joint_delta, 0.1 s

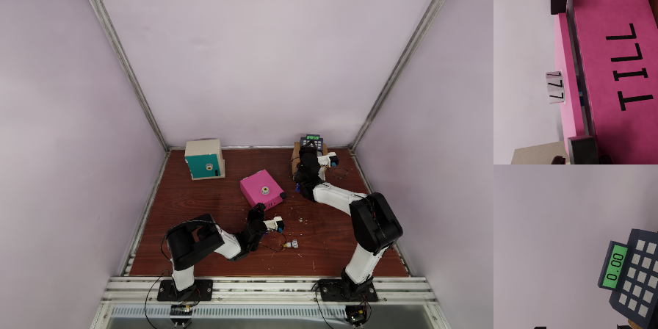R joints 26 103 63 42 48 72, 503 -221 258, 91 -42 2, -10 -25 -96, 41. L joints -61 104 32 54 -46 76, 300 18 88, 95 -22 -23, -23 5 -97, 22. Camera -112 59 873, 64 1 -77, 0 -100 -2

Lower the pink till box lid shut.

R500500500500500500501 L492518512488510493501
